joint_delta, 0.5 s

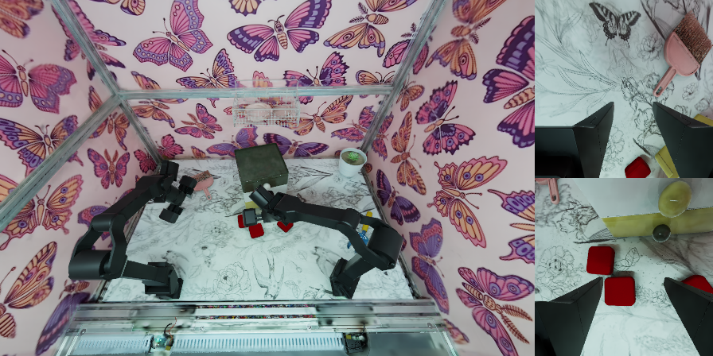R joints 52 89 56 -29 8 39, 242 -26 99, 40 29 -87, 25 -95 -21, 69. L joints -1 82 56 -45 1 -68, 307 298 107, 32 -1 -95, 87 -38 30, 45. Camera -133 -50 799, 63 0 -77, -1 -100 -1

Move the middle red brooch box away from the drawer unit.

R599613619362590533509 L500500500500500500501
